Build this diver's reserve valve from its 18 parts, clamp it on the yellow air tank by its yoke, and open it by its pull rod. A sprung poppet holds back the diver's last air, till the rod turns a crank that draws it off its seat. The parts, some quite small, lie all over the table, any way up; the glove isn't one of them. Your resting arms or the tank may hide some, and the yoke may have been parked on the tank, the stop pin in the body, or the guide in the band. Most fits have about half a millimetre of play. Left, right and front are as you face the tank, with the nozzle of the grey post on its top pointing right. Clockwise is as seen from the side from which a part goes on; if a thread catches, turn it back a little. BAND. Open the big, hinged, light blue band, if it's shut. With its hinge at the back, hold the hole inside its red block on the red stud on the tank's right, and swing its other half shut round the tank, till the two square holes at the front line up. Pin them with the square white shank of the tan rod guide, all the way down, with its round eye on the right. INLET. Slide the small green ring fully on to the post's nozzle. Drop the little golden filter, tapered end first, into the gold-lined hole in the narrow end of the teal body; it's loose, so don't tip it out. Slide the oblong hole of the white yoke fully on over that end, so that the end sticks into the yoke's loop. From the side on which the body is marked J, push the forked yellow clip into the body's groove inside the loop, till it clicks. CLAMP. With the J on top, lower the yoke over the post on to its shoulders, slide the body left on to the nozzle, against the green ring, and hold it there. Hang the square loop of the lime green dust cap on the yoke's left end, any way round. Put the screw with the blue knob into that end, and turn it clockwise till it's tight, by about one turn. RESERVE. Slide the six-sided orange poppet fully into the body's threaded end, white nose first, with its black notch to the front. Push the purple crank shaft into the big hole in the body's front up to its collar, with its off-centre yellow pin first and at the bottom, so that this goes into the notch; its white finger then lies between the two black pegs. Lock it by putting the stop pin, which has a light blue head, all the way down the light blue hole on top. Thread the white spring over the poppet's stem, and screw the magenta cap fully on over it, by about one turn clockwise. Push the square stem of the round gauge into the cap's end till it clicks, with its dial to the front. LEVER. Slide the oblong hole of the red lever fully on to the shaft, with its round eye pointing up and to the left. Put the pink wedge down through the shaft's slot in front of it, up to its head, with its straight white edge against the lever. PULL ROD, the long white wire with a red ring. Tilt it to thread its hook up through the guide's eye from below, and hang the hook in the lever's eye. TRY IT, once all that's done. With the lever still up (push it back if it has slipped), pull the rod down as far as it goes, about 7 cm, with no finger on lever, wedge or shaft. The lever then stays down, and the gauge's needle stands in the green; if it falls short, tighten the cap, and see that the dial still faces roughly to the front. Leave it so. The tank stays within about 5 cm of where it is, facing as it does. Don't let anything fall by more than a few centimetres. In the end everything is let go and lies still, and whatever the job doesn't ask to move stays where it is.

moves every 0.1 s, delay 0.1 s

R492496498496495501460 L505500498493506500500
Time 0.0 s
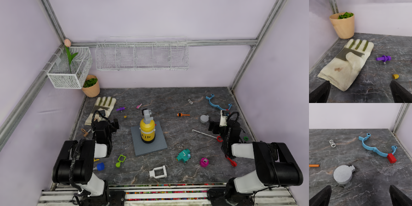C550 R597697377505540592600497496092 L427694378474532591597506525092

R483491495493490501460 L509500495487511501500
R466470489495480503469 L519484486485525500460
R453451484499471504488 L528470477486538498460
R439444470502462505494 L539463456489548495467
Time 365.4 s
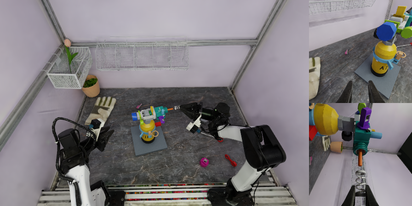C550 R533656369403491524505401484018 L448665344557529577580501440023

R496496502501498506490
R496491500503498505490
R497489499504499504490
R497487499505499503490
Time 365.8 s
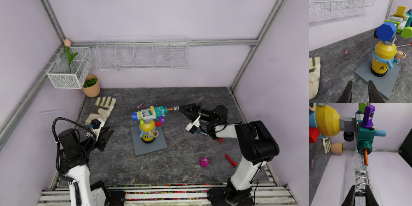C550 R532658370403488523509401489018 L448665344557529577580501440023

R497488499505499502490
R497490500504500502490
R497491500503500501490
R498494501
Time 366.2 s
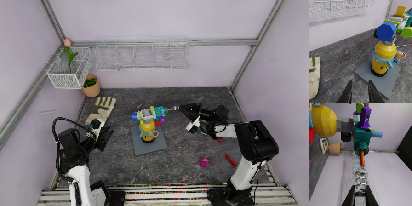C550 R532657370403486522511401487018 L448665344557529577580501440023

R499496501
R500497501
hold
hold
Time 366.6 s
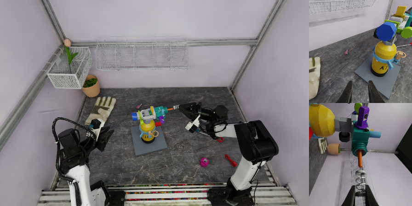C550 R532656370403486522511402485018 L448665344557529577580501440023

hold
R499498499500500501490
R498498498500500502490
R499498498
hold
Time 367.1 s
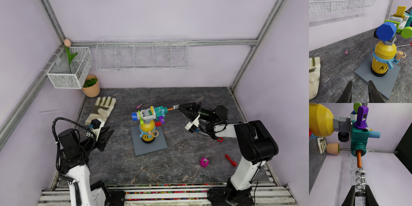C550 R531655370404485522512402485018 L448665344557529577580501440023

hold
R500502500
R500503500
R500503500
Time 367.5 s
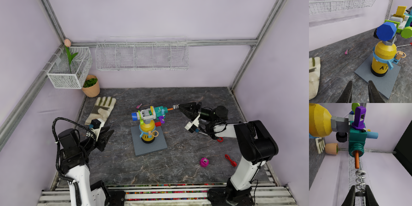C550 R531654370404484522513402484018 L448665344557529577580501440023

R500503500
R500504500
R500504500
R500503500
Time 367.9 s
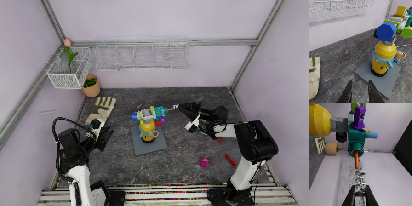C550 R531654370404483522513402484018 L448665344557529577580501440023

R500502500
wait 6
R500501499500501498490
R499501499501501497490
R499500498502502495490
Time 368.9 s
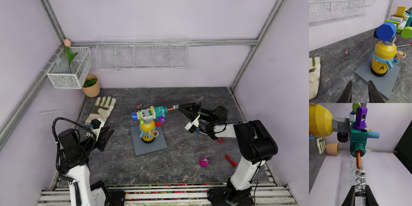C550 R531656370404485523512402486018 L448665344557529577580501440023

R499495496504502494490
R499492494505502494490
R499493494505502494490
R500496496503501495490
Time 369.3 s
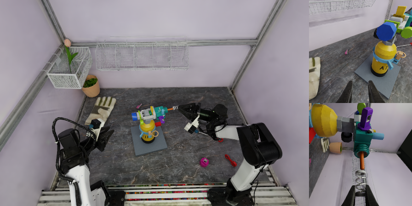C550 R531656369404489524507401485018 L448665344557529577580501440023

R500498498502500497490
R500497498
R501494498
R501493497503500500490
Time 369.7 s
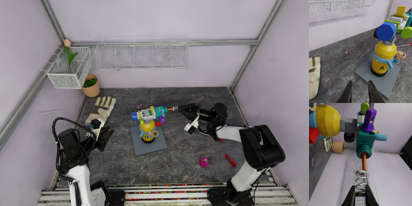C550 R531657369403492525504401485018 L448665344557529577580501440023

R501493497503500500490
R501493497
R500495498
R500499500
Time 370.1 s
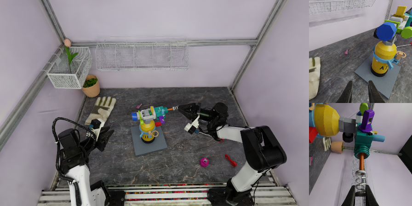C550 R531655369403492525504402483018 L448665344557529577580501440023

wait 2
R498500499
R496500499
R494500498
R492500498500501500490
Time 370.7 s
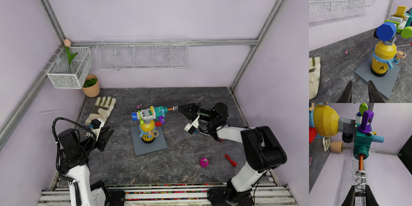C550 R530655368403492524504402483018 L448665344557529577580501440023

R491499498
R491499499
R494499499
R494500500
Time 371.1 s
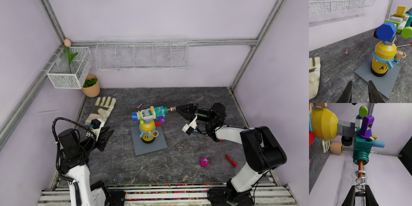C550 R527655367403492524504402482018 L448665344557529577580501440023

R493500500
R493500499
R493500499500501501490
R493499499
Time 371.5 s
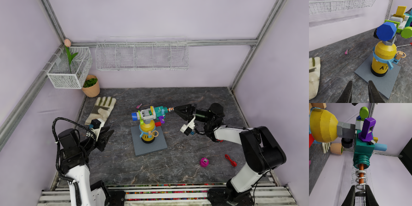C550 R525655367403492524503402483018 L448665344557529577580501440023

R494499500
R496500500
R499500501
hold
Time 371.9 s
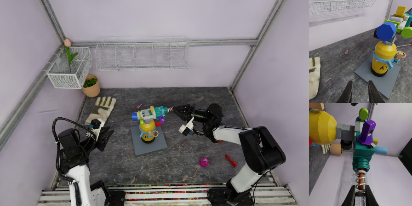C550 R524655366403492525504402483018 L448665344557529577580501440023

hold
hold
hold
hold
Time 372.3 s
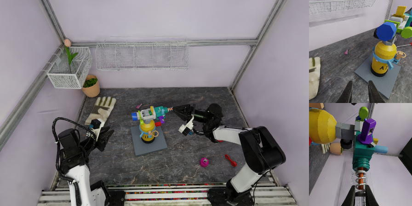C550 R524655366404492525504402483018 L448665344557529577580501440023

hold
R498500500500498501490
R497500500500497501490
R495501499499497501490
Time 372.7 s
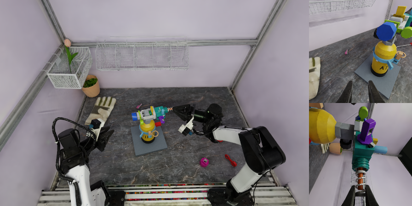C550 R523655366404491525504402482018 L448665344557529577580501440023

R493502499499497501490
R492502499499497500490
R492501500
R491501499
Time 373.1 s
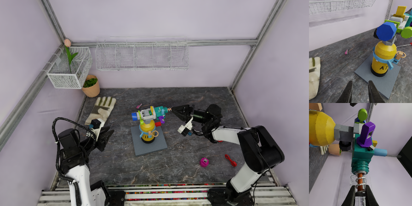C550 R522655366403490524505402482018 L448665344557529577580501440023

R488501498
R489501498
R489501498
R489501499
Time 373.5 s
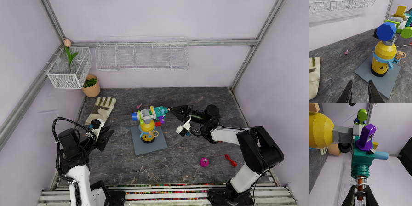C550 R520655365404490525505402483018 L448665344557529577580501440023

R490501499
R492501499
R494501500
R495501500
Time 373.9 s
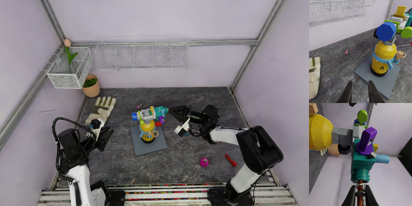C550 R519655365404490525505402482018 L448665344557529577580501440023

R495501500499497499490
R495501500499497499490
R497501500
hold
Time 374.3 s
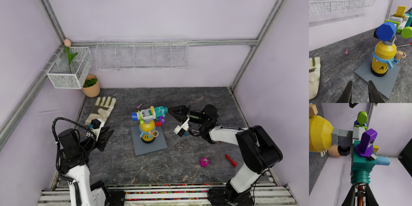C550 R518655365403491524505402483018 L448665344557529577580501440023

hold
hold
hold
R500501501500500500516
R501501501500500500516
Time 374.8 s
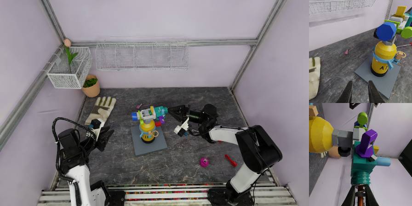C550 R517655365403491523505402483018 L448665344557529577580501440023

R501501501500500500514
hold
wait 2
R513504497498501500500
R526510492495500499500
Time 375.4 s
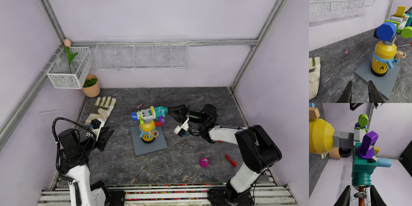C550 R517655364403491522505402483033 L448665344557529577580501440023

R533516497489503498537
R533515502484506498537
R525509509481507499519
R520510513477508499500
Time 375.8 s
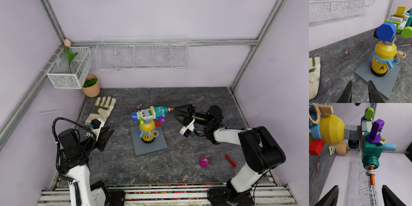C550 R526660366404496527502400493069 L448665344557529577580501440023

R522520515468511498500
R525526517462514498500
R533533516453518498500
R538540515446522498500
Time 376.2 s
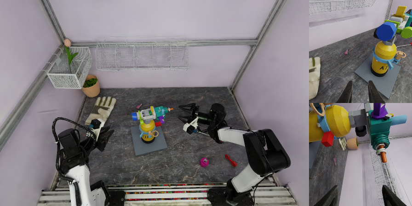C550 R533667371407508537501402522070 L448665344557529577580501440023

R540545507441524499500
R540548499439526500500
R537549488438527501500
R535548481438528501500
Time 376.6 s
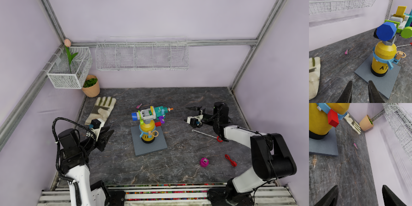C550 R545680375418532547510427568070 L448665344557529577580501440023

R529544472438528501500
R525541465439529500500
R521538456439530498500
R519537450439531496500
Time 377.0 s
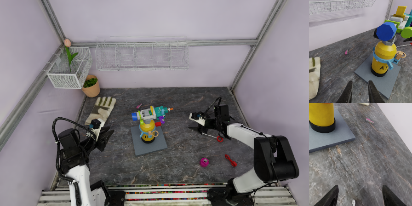C550 R554693369431559541533476591070 L448665344557529577580501440023

R518531445440533492500
R517525441442534489500
R515519436444535484500
R516515433445536480500
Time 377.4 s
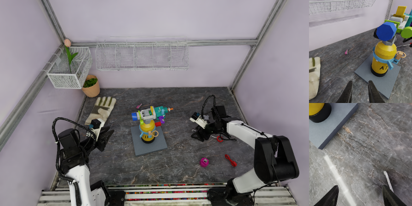C550 R558702356446581520560521578070 L448665344557529577580501440023

R518509432449536475500
R521505432452536471500
R523502436459532469500
R523499442465529469500
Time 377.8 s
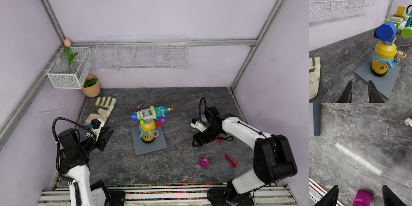C550 R561704341467594494585532541070 L448665344557529577580501440023

R523497450472524472500
R522496457477520474500
R520499463482516477500
R517502467486512480500
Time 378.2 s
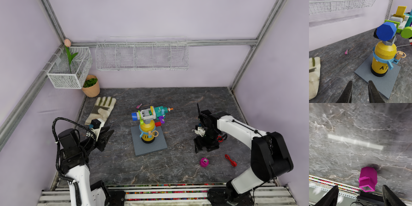C550 R565704329487596476597517515070 L448665344557529577580501440023

R513506473490509484500
R512510477492507487500
R511509479492504490500
R509506483494503493500
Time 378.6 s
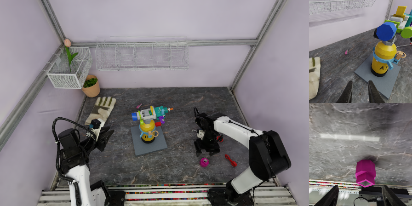C550 R567705325496595470600505506070 L448665344557529577580501440023

R507503487495501495500
R506502487496500496500
R506501487496500496500
R506501487495500496500
